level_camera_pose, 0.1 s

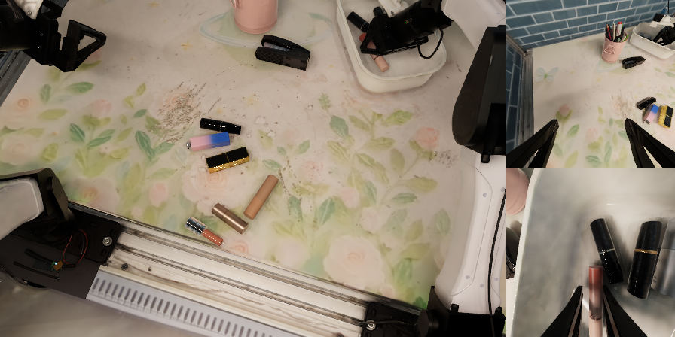R 232 671 560, -37 88 30, 89 24 40, 28. L -273 507 464, 48 63 61, 80 -1 -61, 92. Camera 694, 0 91 40, 100 0 0
R558668390463588530589524540028 L432627366548563561580499439092

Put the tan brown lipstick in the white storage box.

R558652389463588531589523540028
